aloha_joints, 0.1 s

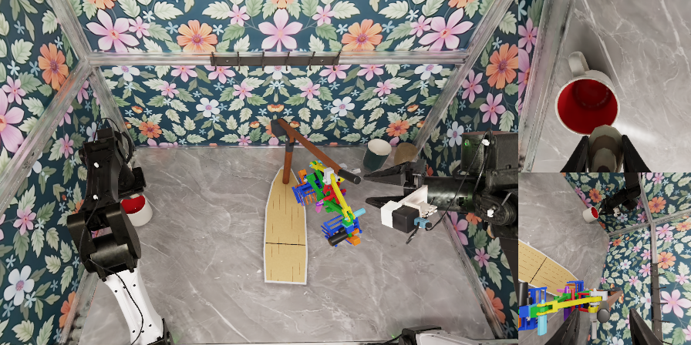R joints 7 70 104 -75 -50 -100, 225 -148 435, 39 81 -44, 53 19 83, 46. L joints 20 120 113 -71 2 -3, 430 449 139, 18 5 -98, 36 -93 2, 32. Camera -107 72 900, 63 -1 -78, -1 -100 0
[0.343, 2.102, 1.980, -1.243, 0.029, -0.050, 0.33, 0.128, 1.219, 1.819, -1.302, -0.864, -1.751, 0.48]

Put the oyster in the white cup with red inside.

[0.370, 2.138, 2.024, -1.273, 0.018, -0.012, 0.12, 0.128, 1.219, 1.819, -1.302, -0.864, -1.751, 0.49]
